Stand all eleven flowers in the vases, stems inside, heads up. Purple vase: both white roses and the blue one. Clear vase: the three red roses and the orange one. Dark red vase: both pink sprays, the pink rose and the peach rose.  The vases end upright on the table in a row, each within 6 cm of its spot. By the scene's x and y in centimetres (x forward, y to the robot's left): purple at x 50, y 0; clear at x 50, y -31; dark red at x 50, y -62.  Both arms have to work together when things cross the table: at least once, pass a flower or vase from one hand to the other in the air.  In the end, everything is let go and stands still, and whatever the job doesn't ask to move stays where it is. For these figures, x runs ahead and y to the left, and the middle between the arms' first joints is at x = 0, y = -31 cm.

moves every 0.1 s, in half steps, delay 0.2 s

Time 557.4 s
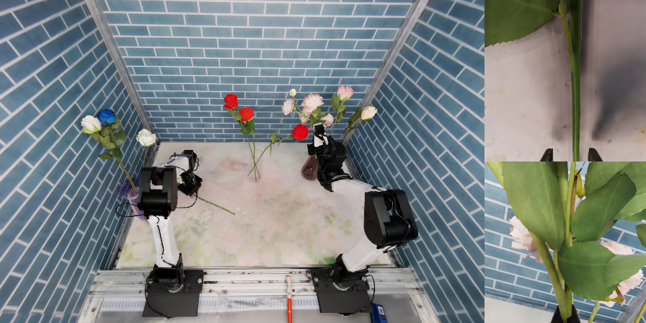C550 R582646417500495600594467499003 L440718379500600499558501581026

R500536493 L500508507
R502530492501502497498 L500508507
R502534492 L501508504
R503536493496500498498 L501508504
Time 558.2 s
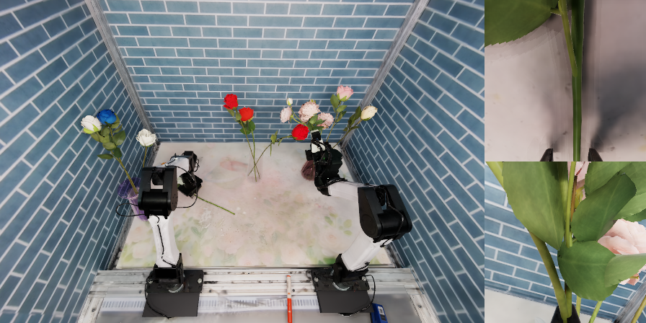C550 R582654417500495600594465498003 L440720379500600499558501581026

R500528493 L501500509
R502522492 L501500509
R502518492 L500500507
R502518492 L501500504
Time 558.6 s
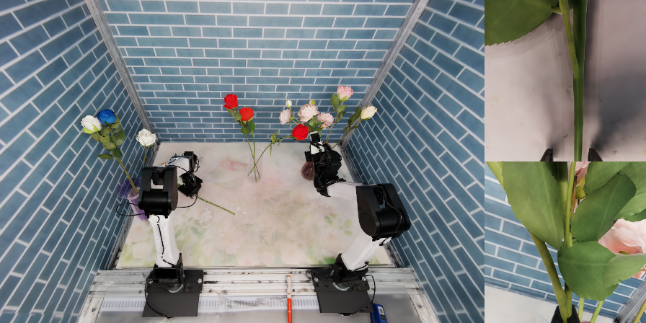C550 R582656417500495600593464498003 L440720379500600498558501581026

R500518493
R500518493
R500518493
R501514497
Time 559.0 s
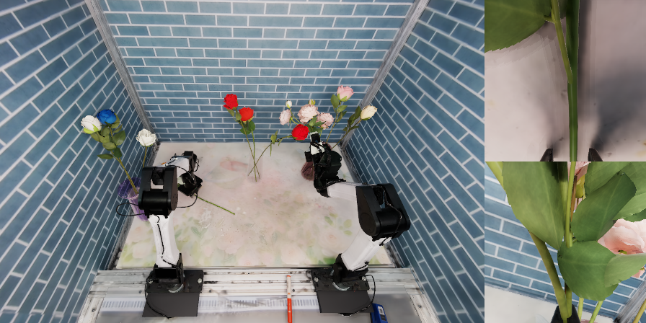C550 R582656417500495600593464498003 L440720380500600500558500581026

R499508498
hold
hold
hold
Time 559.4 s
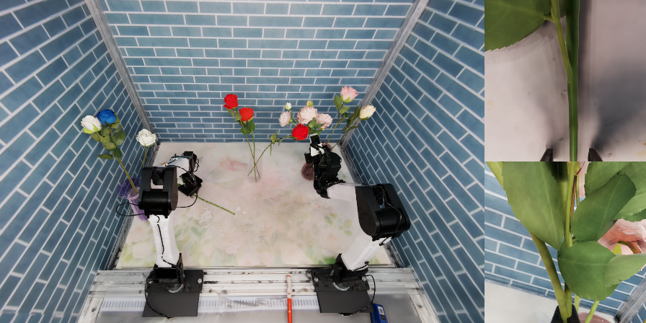C550 R582658416500496600593464498003 L440720380500600500558500581026

R500502500497500499527 L500500500500500500474
R500502500497500499527 L500500500500500500474
R500502500497500499518 L500500500500500500491
hold
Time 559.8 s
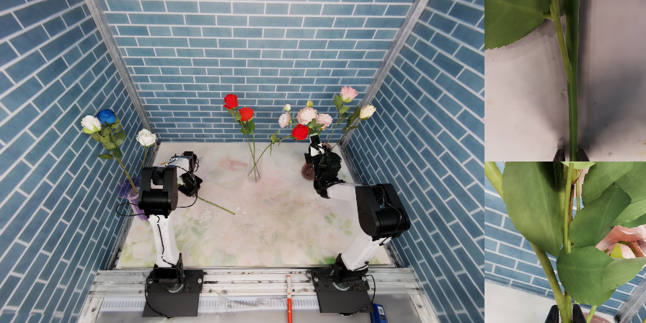C550 R582658416500496600593464498019 L440720380501600500558500581007

hold
hold
R502494479 L500476500
R500492458 L500454500
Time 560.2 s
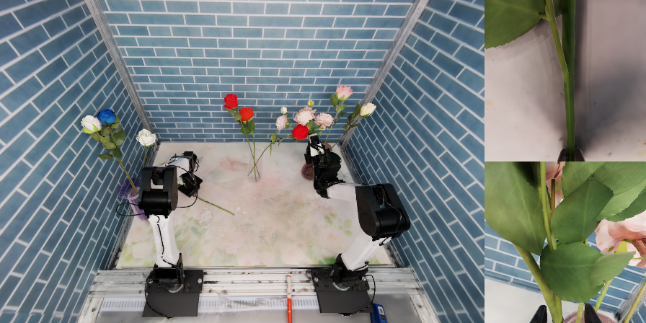C550 R582659416500497600593464499028 L440720380501600500558500581004

R502490433 L501424502
R503480420504500502500 L501398504
R500478415 L502378506
R498482441502500503500 L502398503
